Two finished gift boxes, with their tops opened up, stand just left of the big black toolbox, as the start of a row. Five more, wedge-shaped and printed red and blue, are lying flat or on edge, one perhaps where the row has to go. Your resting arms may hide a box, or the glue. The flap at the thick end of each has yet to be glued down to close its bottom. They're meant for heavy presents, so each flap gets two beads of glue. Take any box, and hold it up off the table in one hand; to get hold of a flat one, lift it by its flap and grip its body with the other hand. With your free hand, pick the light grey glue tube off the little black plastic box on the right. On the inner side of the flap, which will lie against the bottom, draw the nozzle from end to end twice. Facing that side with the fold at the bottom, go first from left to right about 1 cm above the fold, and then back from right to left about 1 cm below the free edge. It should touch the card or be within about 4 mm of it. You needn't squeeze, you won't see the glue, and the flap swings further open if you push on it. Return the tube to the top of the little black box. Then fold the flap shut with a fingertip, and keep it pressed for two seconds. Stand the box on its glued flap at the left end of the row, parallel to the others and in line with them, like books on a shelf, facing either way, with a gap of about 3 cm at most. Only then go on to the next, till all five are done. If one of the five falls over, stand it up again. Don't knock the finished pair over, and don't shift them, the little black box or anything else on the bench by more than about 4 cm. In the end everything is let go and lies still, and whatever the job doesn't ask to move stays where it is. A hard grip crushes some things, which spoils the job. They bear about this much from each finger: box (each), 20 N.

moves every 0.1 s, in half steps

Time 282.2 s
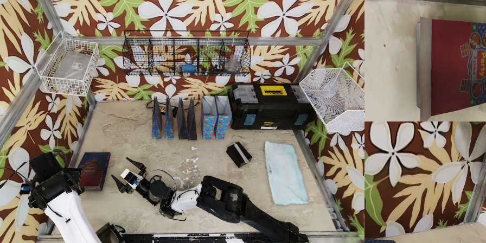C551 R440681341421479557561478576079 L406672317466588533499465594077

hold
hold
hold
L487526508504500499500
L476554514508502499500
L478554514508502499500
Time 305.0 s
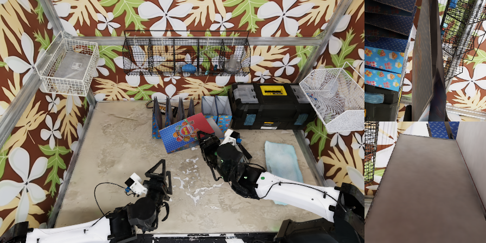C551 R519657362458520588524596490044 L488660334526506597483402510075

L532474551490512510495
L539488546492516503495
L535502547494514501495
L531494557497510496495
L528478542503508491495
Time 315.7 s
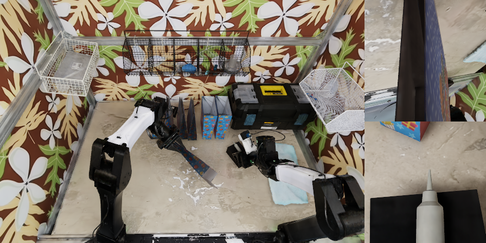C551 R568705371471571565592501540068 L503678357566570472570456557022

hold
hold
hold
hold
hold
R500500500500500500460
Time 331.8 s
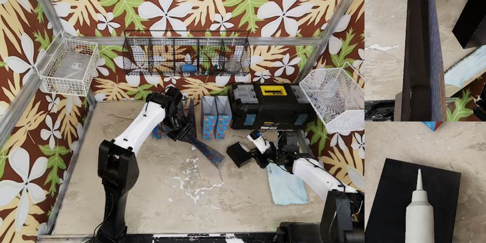C551 R575696366459573555578497563016 L514671364562577484565461565021

R466512551502534510500 L514508522502490514500
R481512540503528508500 L512508522502490514500
R487514529505522507500 L507508517502490512500
R490514522505518505500 L504510513500490512500
R493514518507512503500 L502510512500490512500
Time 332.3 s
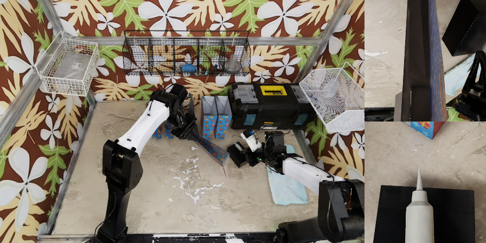C551 R570701369463573558585502553016 L517670367560579488563462567021

R497510519509508503500 L502510514500492510500
R501510518508506501500 L502512512500492510500
R501510516508506501500 L502512512500494510500
R501510516508504501500 L504512511500494510500
R501510514508504501500 L504512511502494510500
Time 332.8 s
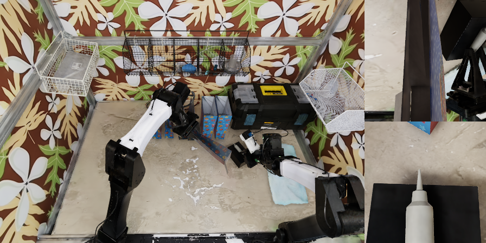C551 R570704370464573558586502551016 L519669368559580490562463569021

R501504514508502501500 L501514508502494510500
R500498512508502501500 L497514507499496508500
R500496510506502499500 L495514507501496508500
R500496510 L496512509501496506500
R500496510 L496514509501496506500
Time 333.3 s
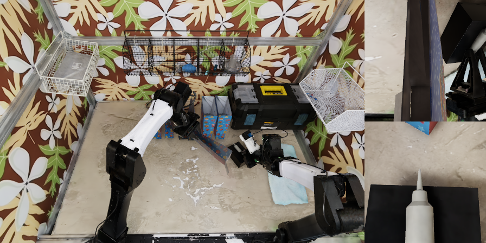C551 R570705370464572559586501551016 L519669368557581491562464570021

R500496510 L497512507
R499496508 L499510506
R499498506 L501508504
R501498504 L500506502
hold
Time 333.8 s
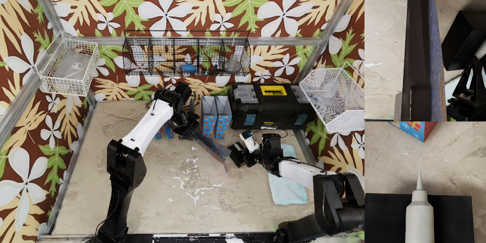C551 R570704372465571561586500550016 L519671369556583492562465570021

hold
hold
hold
hold
hold
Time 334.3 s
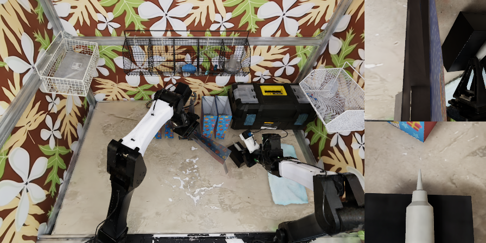C551 R570704372465571561587500550016 L519671369556583492562465570021

hold
hold
R500500500500500500536
R500500500498500500536
R500502498498500500520
hold
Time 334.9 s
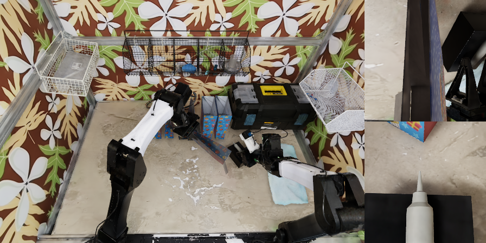C551 R570704372465571561587500550052 L519671369556583492562465570021

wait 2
R503476495
R504450491
R509424470503500495500
R510402452510498490500
R508416430514498485500
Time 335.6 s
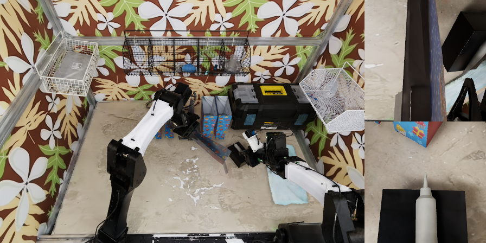C551 R571694367466569564587497550052 L519671369556583492562465570021

R505446416511498482500
R503478404506498479500
R496498401506502479500
R491500406511504480500
R488498413513506483500
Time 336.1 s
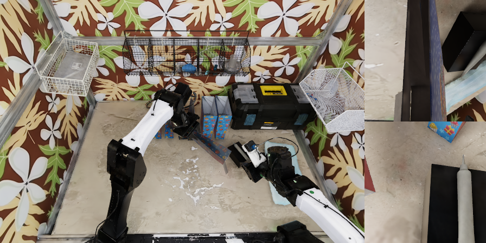C551 R566686349468565569583484553052 L519671369556583492562465570021

R486502423516510487500
R481504430519514491500
R492508453513516494500
R491504463516520497500
R486496470520524500500
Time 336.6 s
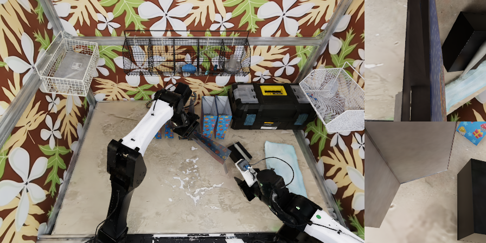C551 R557687335468559574580475554052 L519671369556583492562465570021

R465494462525518504500
R459486467530520509500
R478478490528526511500
R471470497529526517500
R461460499531524523500
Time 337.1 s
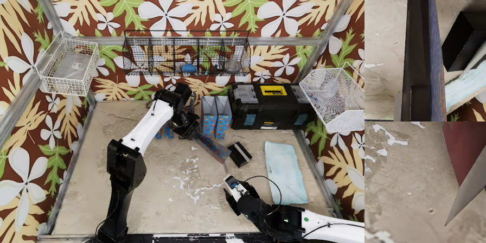C551 R546689325468551580580469552052 L519671369556583492562465570021

R443458490533516525500
R437456509529514527500
R435448534527516528500
R462442560521514527500
R482434572516510523500
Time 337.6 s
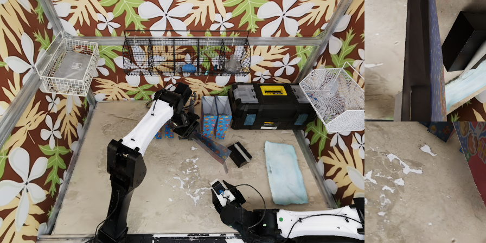C551 R536689327470540586583466545052 L519671369556583492562465570021

R511430563514506522500
R524440542509498517500
R531448535508494511500
R535462536505494505500
R523480526504494499500
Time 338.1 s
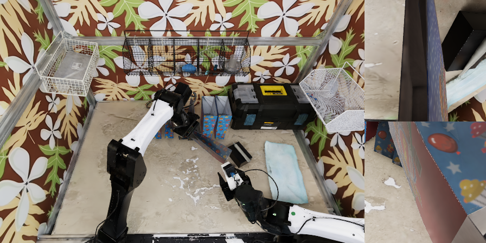C551 R543679338470533589588473539052 L519671369556582492562465571021

R506490523501492496500
R496494521501492496500
R492492526502494498500
R492482524504494501500
R485474521505494505500
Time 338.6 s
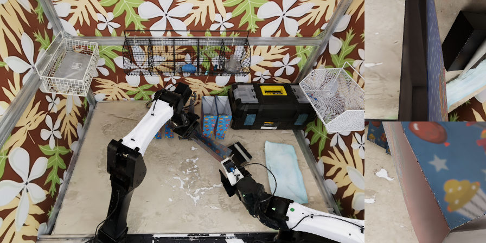C551 R544682342470538588586470542052 L519671369556582492562465571021

R483470519508496509500
R480470522508498509500
R480470524510498508500
R482466526510498510500
R485462521510498510500
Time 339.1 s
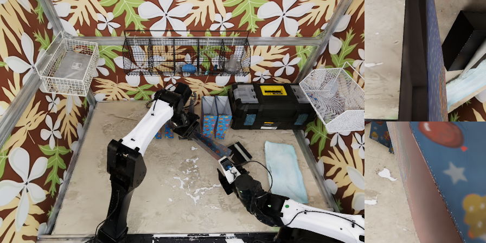C551 R543684344469539587585470543052 L519671369556582492562465571021

R487460517510500510500
R488460512510500510500
R490462512510500508500
R490462510510500508500
R490462510510500508500
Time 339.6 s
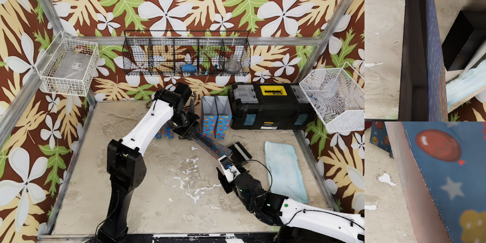C551 R542683345469538587585470543052 L519671369556582492562465570021

R492466510508500509500
R495474507505500507500
R495476505505500507500
R495478505505500505500 L502504500
R494480503505500505500 L502506500
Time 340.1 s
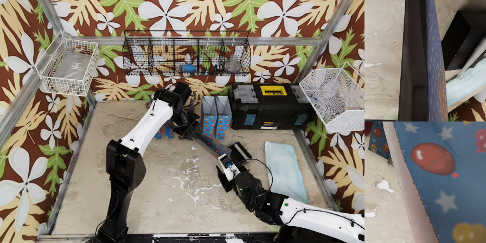C551 R542682345469536588585471543052 L518670369556582493562464570021

R494482503505500505500 L502506500
R496484503505500505500 L502506498
R496486503505500505500 L504506497
R496486503503500506500 L504504497
R496488501 L504504497
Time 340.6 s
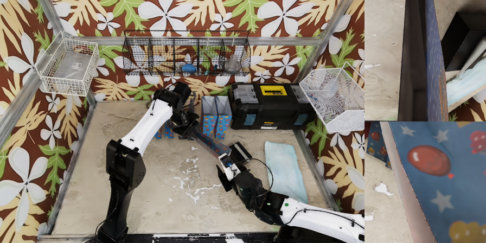C551 R542681346469535588586470542052 L518670370556582493561464570021

R496490501 L504504497
R496492501 L504504497
R496494503 L504504497
R496494501 L504504497
R496494501 L504504497
R496496501 L504504497
R496496501 L504504497
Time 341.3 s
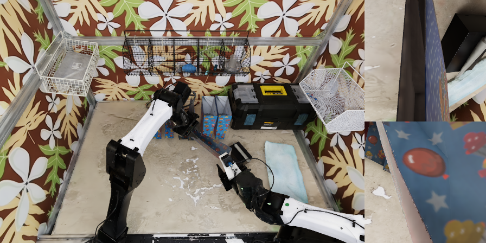C551 R542680346469534589586471541052 L518670370556583494561464570021

R496498501 L503504495
L503504495
L505504495
L505504495
L505504495
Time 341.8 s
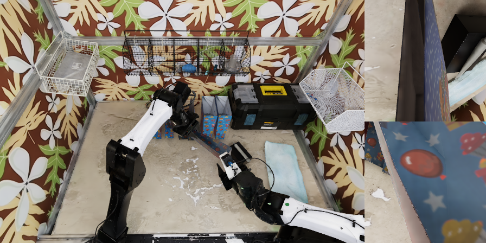C551 R542679346469534589587471541052 L518670370556583494561464570021

L505504495
L505504495
L505504495
L505504495
R498502498 L505504493
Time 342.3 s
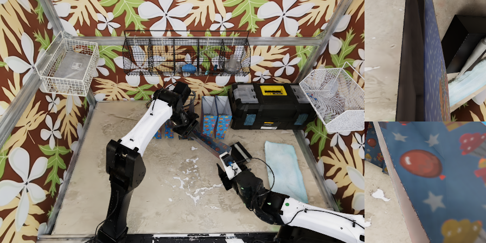C551 R542679346469534589587471541052 L518670370556583494561464570021

L505504495
R498502498 L505504493
R498502498 L505502493
L505504493
R498502498 L505502493
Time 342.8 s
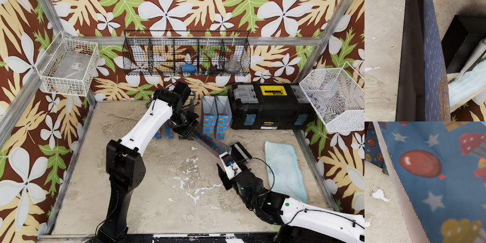C551 R542679346469534589587472541052 L518670370556583494561464570021

R498504498 L505502493
R498504498 L505504493
R498504498 L505504493
R498504498 L505502493
R513520494 L507504493
R527536489 L507502493
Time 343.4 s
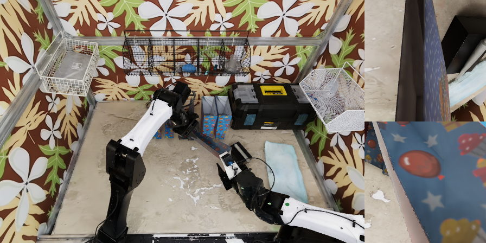C551 R542679346469533589587473541052 L518670370556583494561464570021

R545540466 L507502493
R560546440497498494500 L507502493
R573558432493500485500 L504502497
R577586433485504474500 L487500508504498501500
R579620441475508460500 L476496512509496506500
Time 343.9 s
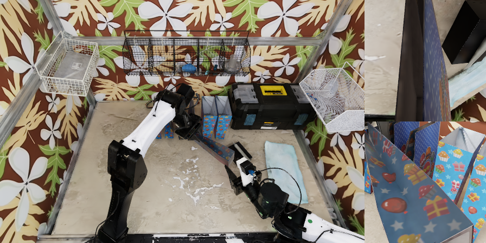C551 R548667337458514590588484544052 L520671366555583490564466569021

R566634460471512454500 L474498515509496506500
R555636478469514453500 L477492516511496504500
R547636490471516452500 L478488516511496504500
R545626492474516456500 L451478511523496512500
R545616492476516460500 L424468508536496522500
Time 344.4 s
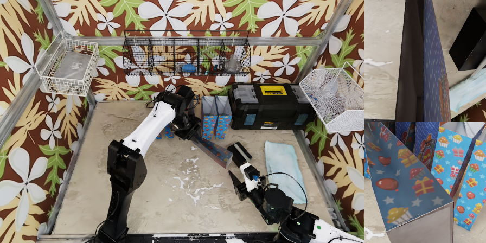C551 R550670334459519589588482544052 L518673365552585490565468569021

R548614493476514460500 L399456506548496528500
R544602494477514463500 L390442512558496528500
R539584493482512469500 L415450523550496519500
R538578495483512471500 L416462527549498522500
R540576497483512471500 L410472530547498524500
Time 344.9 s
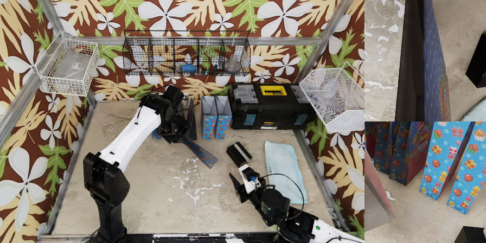C551 R552675334462524589588480543052 L504667362541591508571463561021

R538574497483510473500 L419480527541498523500
R538572497483510473500 L409468526547498522500
R536570496483510473500 L406460529551500523500
R531570492483508473500 L413464526547500522500
R531570494483508475500 L408462531549500524500
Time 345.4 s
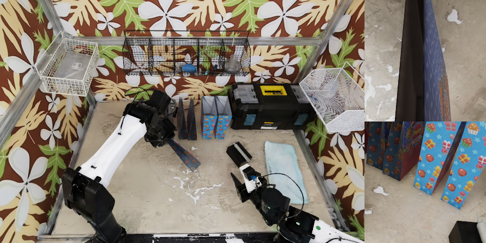C551 R553676335464525590589479541052 L489665361530592524576462552021

R532568496483508475500 L404464533551502523500
R532566496483508475500 L408470533545500522500
R530566495483506475500 L405466537549502524500
R530566495483506475500 L403464540551504525500
R530566495483506475500 L409468537547504524500
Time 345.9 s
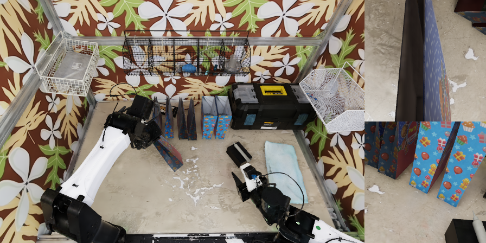C551 R555676336466526590589479540052 L474664361521589540582462542021

R530564495483506475500 L406464541549504526500
R527564493483506475500 L403464548552508527500
R527564493483506475500 L413468546547506526500
R528564495483506475500 L410468553548508528500
R530564495483506475500 L411466559550512530500
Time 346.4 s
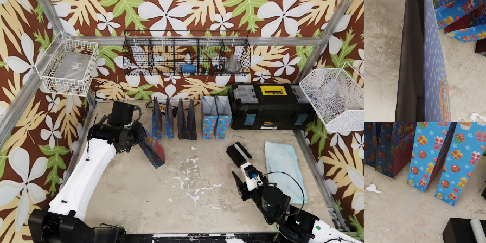C551 R555676336466526591590479539052 L459664365514583555589465531021

R528564495483506475500 L418468555545510526500
R526564495483504475500 L424470564546512528500
R528562495481504475500 L433470577548516532500
R528562495481504475500 L442470571546514528500
R525562493483504473500 L454476583542516531500
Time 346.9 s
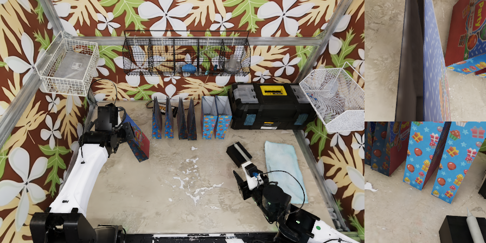C551 R556677337467527591590479539052 L446666373507574566595474518021

R523560492483504475500 L465484598540516531500
R523558494483504475500 L470492603536516532500
R526558495483506475500 L480500603532512531500
R526558495483506475500 L490494603530508531500
R526556495483506475500 L501490608530506531500
